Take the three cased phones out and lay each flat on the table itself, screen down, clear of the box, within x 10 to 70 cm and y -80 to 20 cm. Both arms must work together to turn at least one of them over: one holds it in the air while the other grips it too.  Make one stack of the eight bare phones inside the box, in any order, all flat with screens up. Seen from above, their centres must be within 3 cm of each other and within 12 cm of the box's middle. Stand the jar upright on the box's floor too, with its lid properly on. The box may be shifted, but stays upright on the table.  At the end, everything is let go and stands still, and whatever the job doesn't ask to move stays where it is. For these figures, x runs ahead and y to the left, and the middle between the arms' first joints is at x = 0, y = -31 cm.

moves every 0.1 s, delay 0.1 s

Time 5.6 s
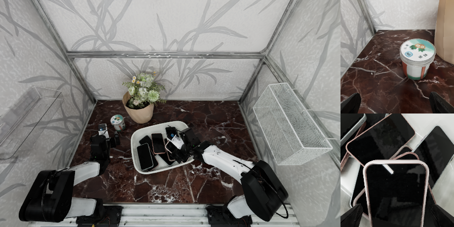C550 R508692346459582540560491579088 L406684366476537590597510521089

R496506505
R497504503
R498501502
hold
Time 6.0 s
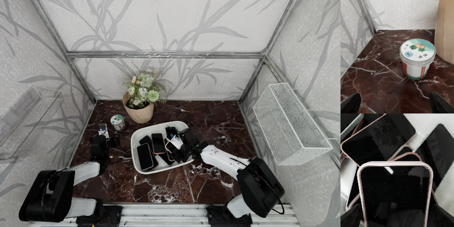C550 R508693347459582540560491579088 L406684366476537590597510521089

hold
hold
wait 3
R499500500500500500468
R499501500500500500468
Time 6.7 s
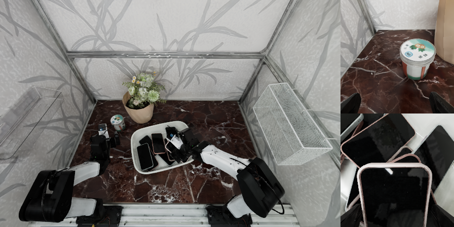C550 R507693347459582541560491579075 L406684366476537590597510521089

R499500500500500500482
R499500500500500500482
R500500500500500500482
R500495499 L502498499501501497500
R501489498 L504495498502503494500
R502479497498504507490 L512489494505506486500
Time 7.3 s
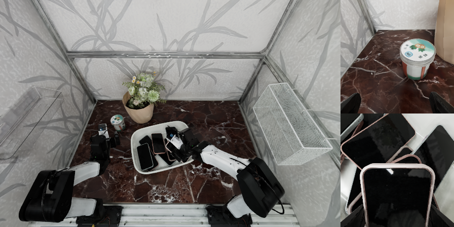C550 R507693347459582541560491579075 L407684366477537590597509521089

R502468495496508514490 L520484491507509479500
R498460495492515528490 L533479484508514469500
R493456493488519539490 L545479480508519461500
R488458494483520547490 L554481475505523455500
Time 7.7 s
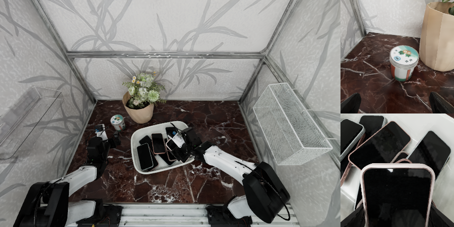C550 R508686347451575544570504571075 L414677362495531595598484510089

R480458494479518551490 L560484473502525452500
R474455495476514554490 L563485472497527451500
R470449496476511557490 L565485471494529451500
R468443498475507557490 L567483470490532452500
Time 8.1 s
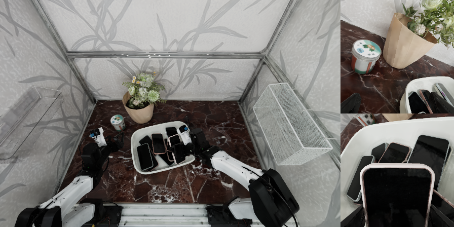C550 R505683345432560542573550547075 L429672355529523593581442489089

R468438501475504557490 L568482468487534454500
R467435505474499556490 L568478467485535456500
R467437506472495554490 L568474465483536458500
R469442504474491546490 L568475465480536462500
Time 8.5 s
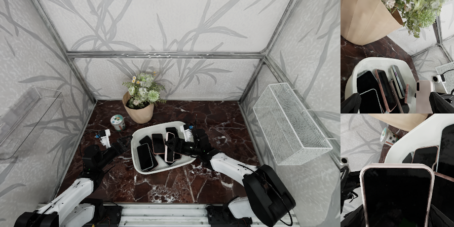C550 R497676345414536536546586522075 L446669347560517578548414481089

R472444501478488540490 L566475466478537465500
R479447500487488531490 L557474472480533472500
R483449502494490525490 L548470479483529476500
R490453502502493518490 L533469487490522483500
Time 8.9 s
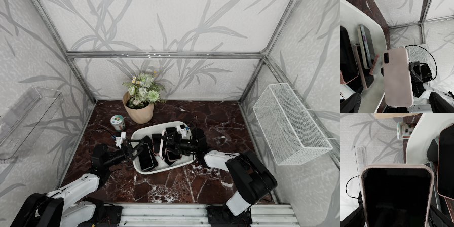C550 R489672346404516525514599494075 L465667338586510550514401496089

R494459502506495513490 L523474491494516487500
R497466501508496509490 L512480494498510492500
R498471502509497507490 L508484496500507495500
R498474502509498506490 L505486498502504497500
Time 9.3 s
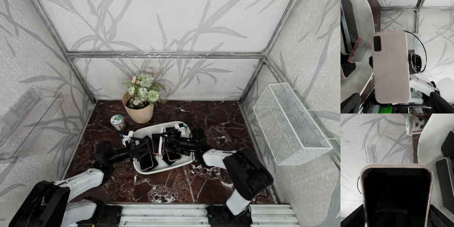C550 R488667346403508521505599490075 L472663336593504537502400506089

R498475503509498505490 L504488499503503498500
R499478503509499504490 L503489500504502498500
R500485502506500503490 L503489500504502498500
R501492501504500502490 L502491500504502499500
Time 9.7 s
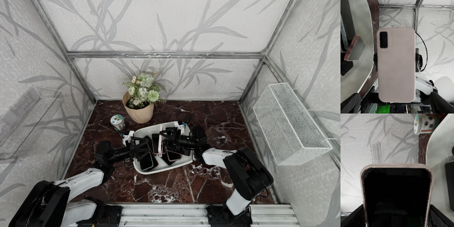C550 R487662347402503520502600495075 L472662335593503536501400506089

R501496500 L502494500
R501498500
hold
hold
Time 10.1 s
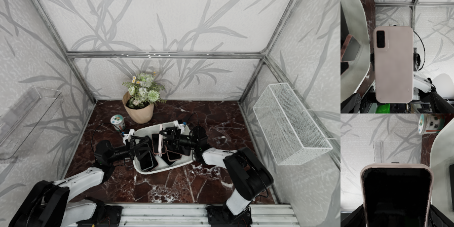C550 R487661347402501519501600498075 L473660335594501534500400503089

hold
L504501501
L509502501
L518502503
L525501505
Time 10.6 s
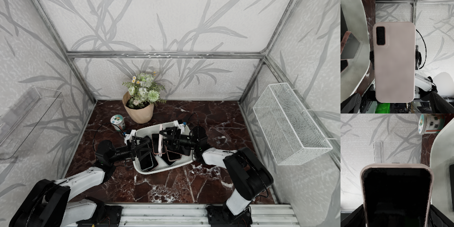C550 R487661347402501519501600498075 L476661334595501531500400504089

L522500508501497500500
L516499510502495500500
L506498510502494500500
L501498509502494500500
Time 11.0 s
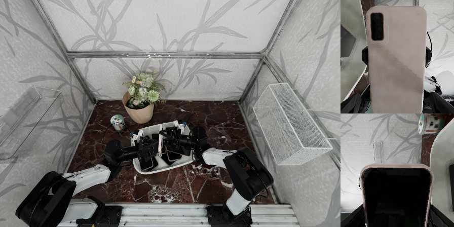C550 R487661347402501519501600498075 L483661334596502529500400504089

L498498507502495500500
L498499506501496500500
L498499505501497500500
L498499505501497500500
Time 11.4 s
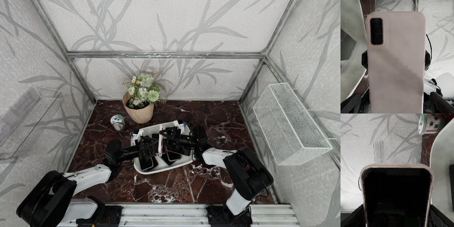C550 R487661347402501519501600498075 L483661335595502531500400504089

L498499504
L498499503
L499499502
hold
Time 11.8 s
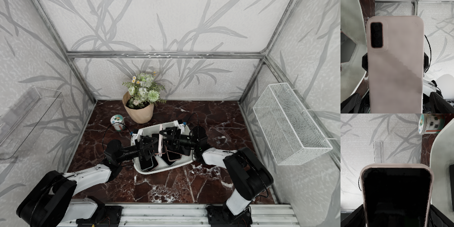C550 R487661347402501519501600498075 L483661336594501533500400503089

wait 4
L501499500
L502499500
L504499500
L506500501
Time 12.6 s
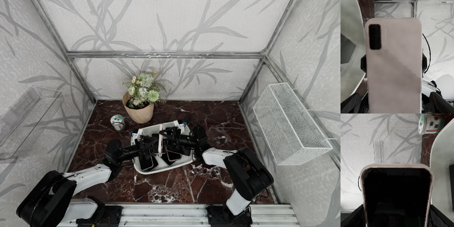C550 R487661347402501519501600498075 L483660336594501533500400502089

L508502501
L509503501
L509504502
L509503502
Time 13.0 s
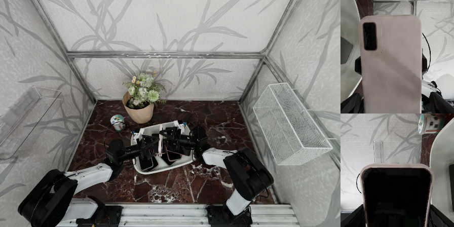C550 R487661347402501519501600498075 L486660336594501533500400502089

L506502502
L503502502
L501502501
L501502501
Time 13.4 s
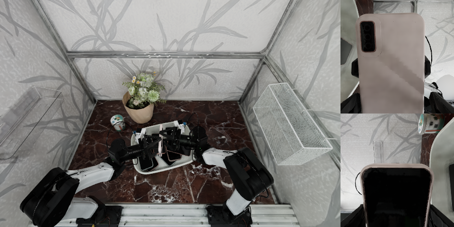C550 R487661347402501519501600498075 L487660337594501533500400502089

L501502500500500501468
L502502500500500501468
L501501500500500500481
L501501500500500500482
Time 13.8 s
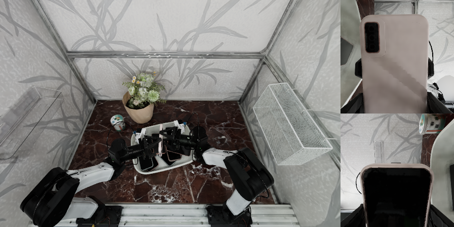C550 R487660347402501519500600499075 L487660337594502533501400503076

L501500500500500500482
hold
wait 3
R500501501499500499514
R500502501499500499514
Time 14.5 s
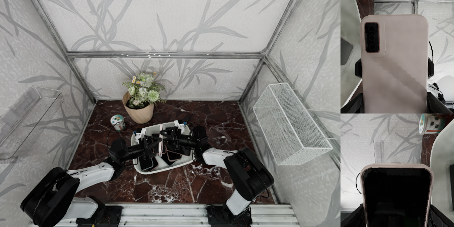C550 R487660347402501519500600499076 L487660337594502534501400503076

R500501501499500499512
L499497500
L499495500
L499495500
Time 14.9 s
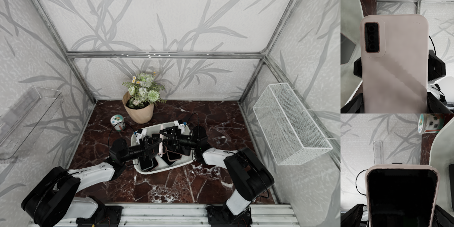C550 R487661347402501519501600498087 L488662337594503533502400505076

R505500500 L499495500
R510499499 L499495500
R524499498503501499500 L499495500
R536502496505502497500 L500495500
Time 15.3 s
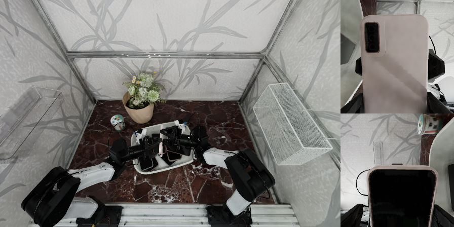C550 R488660347402502520501600498087 L488662337594503533502400504076

R536508495515505488500 L495497498
R528514494524507480500 L490497497
R520523494530506470500 L475498495502497503490
R517534497532507463500 L463501492503494507490
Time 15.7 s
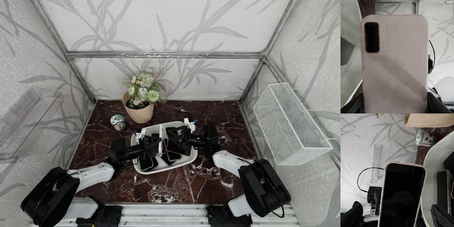C550 R500657346404508528514597521087 L485659338594501535501400502076

R517543502531505458500 L446513487503487518490
R516544504531501455500 L437526486502481528490
R514540503531495452500 L431543487498478540490
R514537501530491451500 L429560490494477549490
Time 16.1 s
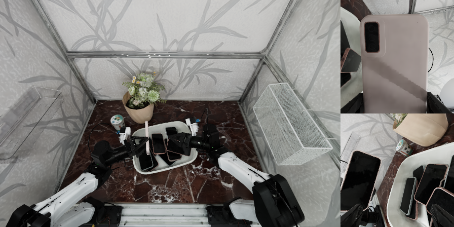C550 R504663348413530538546577545088 L469653335587506550513401489076

R514536499527486450500 L430575493486480556490
R515536498525483450500 L430576492483484560490
R515537498522479450500 L432573488481491561490
R515541498519477450500 L433569485480497561490
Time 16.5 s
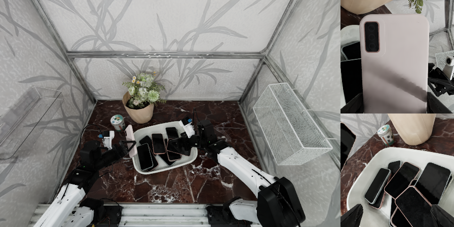C550 R507668349429557542564526572088 L446667336556548568565424501076

R515543497515474450500 L435569484476504559490
R515542496513471451500 L435567483473508558490
R513536496510472457500 L440564483472513551490
R512533495507474462500 L444561483472515545490
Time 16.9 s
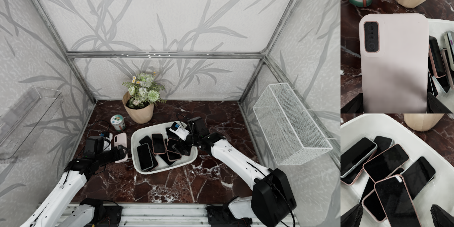C550 R509675350449577538546487588088 L429685335521583552595471509076

R510528494503480471500 L457554485479512532490
R508524494500485478500 L469547486485509521490
R506519495498491486500 L481535488492505511490
R504515495497495491500 L488531488494503506490
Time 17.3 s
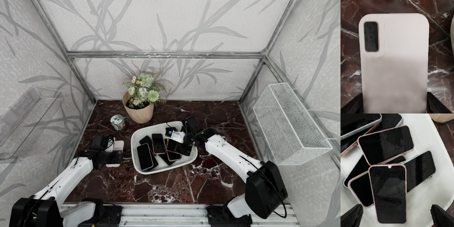C550 R511679350462586535525473593088 L420698335503592538600497500076

R502513495496498494500 L493522488494501503490
R501512496496499496500 L495515489495500502490
R499511496496500497500 L496512488494499502490
R499512496496500498500 L496512486493498501490
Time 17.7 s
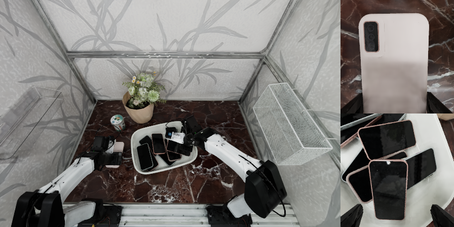C550 R511679349464587534522472593088 L419701336502592539600498498076

R499510496496500498500 L496513484492498501490
R500506498 L496513483492498501490
R500503498 L496512484493498501490
L497510486494498501490
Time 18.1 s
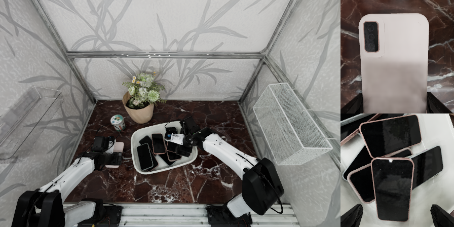C550 R511682348466589531521475594088 L418702334501593537600499498076

L498506490496499500490
L499503495
L500501498
hold
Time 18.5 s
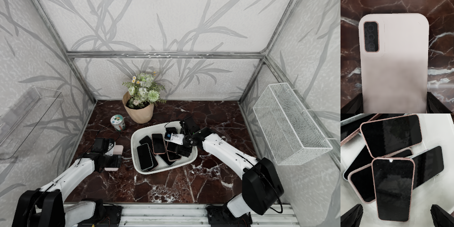C550 R511682348466589531521475594088 L417704332500594534600500499076

hold
hold
R498504501501501501500 L501503500
R496508501503501501500 L501506500
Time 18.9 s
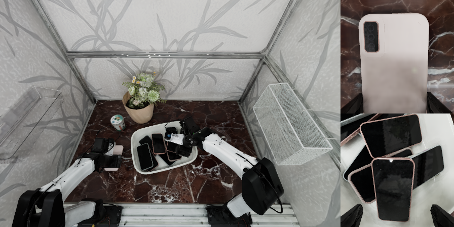C550 R511682348465589531522475594088 L417704332500594533600500499076

R493517503505502502500 L501508501
R491526503506503502500 L501508503
R492524506505503502500 L502504506
R492518510505502502500 L502500507
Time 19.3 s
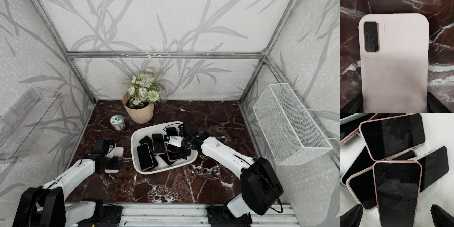C550 R509688347465587534523473593088 L417707330500595531600500499076

R495510511504502502500 L501498508
R497505507503501501500 L501498506
R500505503 L502498506502500500514
R501505501 L502498505502500500513
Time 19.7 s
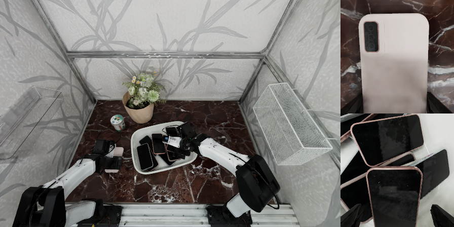C550 R507689350464586537524470592088 L417707331500595532600500499076

R501506501 L501499504502500500512
R501506500
R501506500
R501505499 L500501498
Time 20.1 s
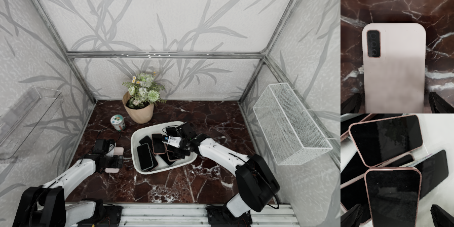C550 R508690350464586537525470592088 L417707332501594535600500499088

L500501498
L500501498
L500501498
L500501498
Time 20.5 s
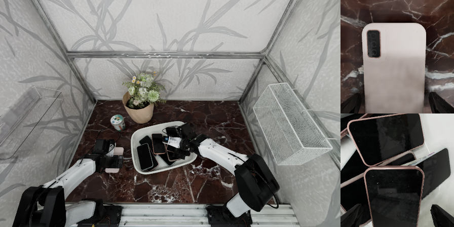C550 R508691350465586538525470592088 L417707332501594535600500500088

L500501498
L500500498
hold
hold
hold
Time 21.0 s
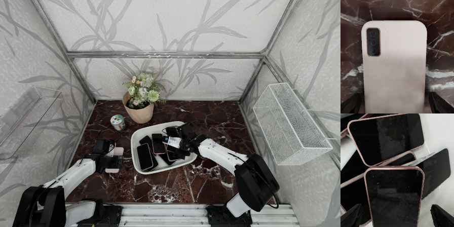C550 R508691350465586538525470592088 L417707332500594534600500500088

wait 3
R500502501 L500495501
R499503501 L500491501
R498505502 L500480502
R497506503 L500469504
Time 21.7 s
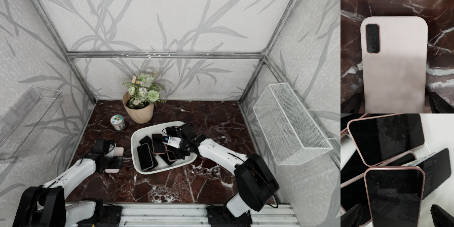C550 R508691350465586537525470592088 L417706331500595532600500500088

R497506504 L500457506
R497506504 L500452505
R498504503 L500456501
R498502503 L500461498497500500500
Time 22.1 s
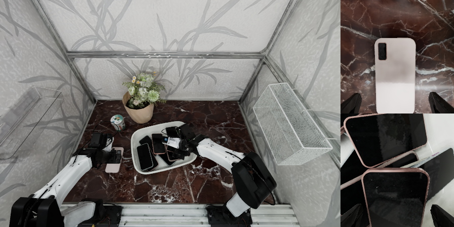C550 R507693351465586537524470592088 L418693335500593536600500500088

R499500502 L499473494496500500500
R499499502 L499481494496500500500
R499499502 L499490494
R499499502 L499495495
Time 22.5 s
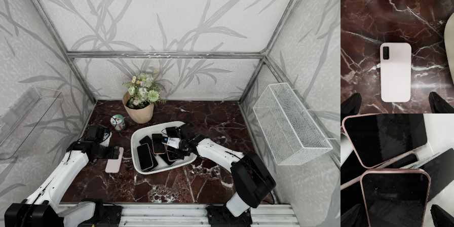C550 R507694351465586537524470592088 L418684335500594534600500500088

R499499502 L500497497
L500497499
R499499501501500501469 L500497501
R500499501501500501469 L500496502
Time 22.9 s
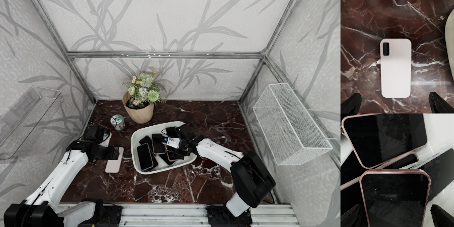C550 R507694351465586537524470592081 L417684334500595532600500500088

R500499501501501500483 L500496502
R501499501501501500485 L500497502
R501499501501501500485
R500499501501500500485
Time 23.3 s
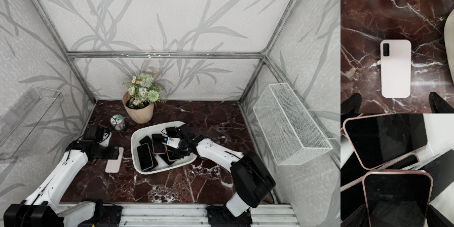C550 R506694351464586537525471592072 L417683334500595533600500500088

R500494501
R501490500
R501476499
R502462499
R503443498
R503427499
R508424500497513504490
